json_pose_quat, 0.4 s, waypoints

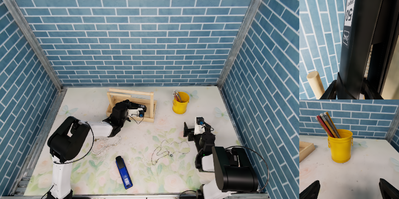R 362 -309 109, 98 5 -19, 6 -100 6, 93. L 511 62 95, 93 -14 -34, -33 9 -94, 40. Camera -123 -66 884, 65 -1 -76, -1 -100 0
{"right": {"position": [0.362, -0.309, 0.109], "rotation": [0.004, 0.770, 0.043, 0.636], "gripper": 0.093}, "left": {"position": [0.511, 0.062, 0.095], "rotation": [0.384, -0.521, 0.631, -0.428], "gripper": 0.040}}

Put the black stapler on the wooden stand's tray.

{"left": {"position": [0.564, 0.043, 0.065], "rotation": [0.387, -0.517, 0.628, -0.434], "gripper": 0.000}}
